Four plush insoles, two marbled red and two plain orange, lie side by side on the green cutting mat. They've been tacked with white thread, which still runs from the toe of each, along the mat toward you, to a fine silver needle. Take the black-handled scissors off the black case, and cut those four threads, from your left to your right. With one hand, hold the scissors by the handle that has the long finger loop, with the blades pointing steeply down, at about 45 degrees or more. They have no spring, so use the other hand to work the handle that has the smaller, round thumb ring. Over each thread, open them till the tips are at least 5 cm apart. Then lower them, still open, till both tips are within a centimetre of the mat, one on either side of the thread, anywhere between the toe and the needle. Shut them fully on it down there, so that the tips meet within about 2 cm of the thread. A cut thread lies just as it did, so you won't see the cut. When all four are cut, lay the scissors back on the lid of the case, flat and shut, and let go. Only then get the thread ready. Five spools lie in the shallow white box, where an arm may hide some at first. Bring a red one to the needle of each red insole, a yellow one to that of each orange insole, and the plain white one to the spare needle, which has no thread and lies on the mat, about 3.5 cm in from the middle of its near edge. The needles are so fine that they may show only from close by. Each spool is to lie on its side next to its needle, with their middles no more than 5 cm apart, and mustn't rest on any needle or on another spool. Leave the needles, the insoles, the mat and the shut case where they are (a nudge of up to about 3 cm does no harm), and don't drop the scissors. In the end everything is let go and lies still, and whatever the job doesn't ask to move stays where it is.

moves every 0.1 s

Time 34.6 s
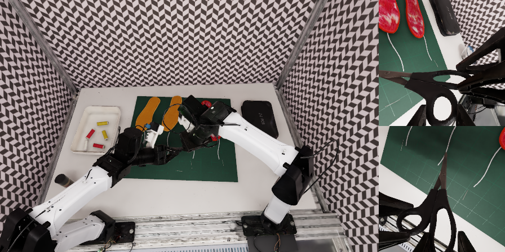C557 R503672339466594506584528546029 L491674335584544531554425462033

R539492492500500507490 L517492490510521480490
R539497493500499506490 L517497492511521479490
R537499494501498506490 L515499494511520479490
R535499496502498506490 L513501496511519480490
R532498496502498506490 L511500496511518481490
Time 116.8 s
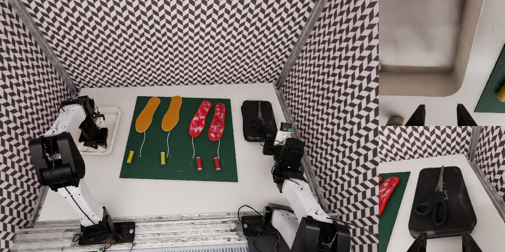C557 R590686362506539592600503492038 L406702355501600490600499504036

L452496526512497502500
L466497522509499502500
L469497522509499502500
L472496521509499502500
L471495521509499502500
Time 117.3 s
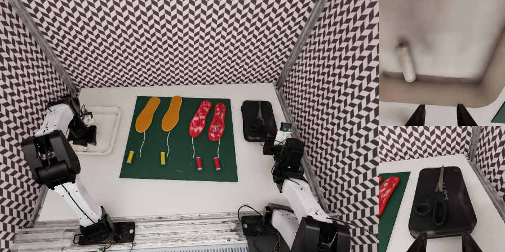C557 R590686362506539592600503492038 L394703358501600495600500509036

L474495518508499502500
L477495517508499502500
L480495517508500502500
L481495517508499502500
L480495517507499502500
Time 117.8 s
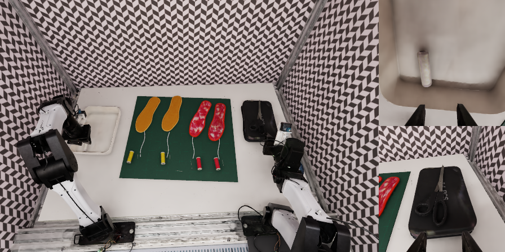C557 R590686362506539592600503492038 L388703360500600498599500512036

L481495516507499501500
L482495516507500501500
L482495514507500501500
L484495514507500502500
L487495514506500502500
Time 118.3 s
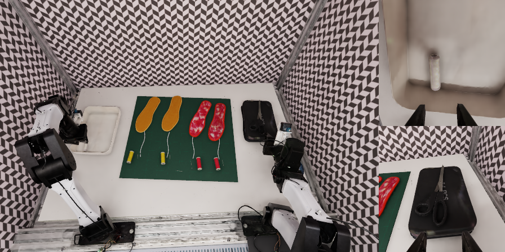C557 R590686362506539592600503492038 L385703361501600500599499513036

L489495513506500502500
L490495513506501502500
L490494512506501502500
L490494512506500502500
L492495510505500502500
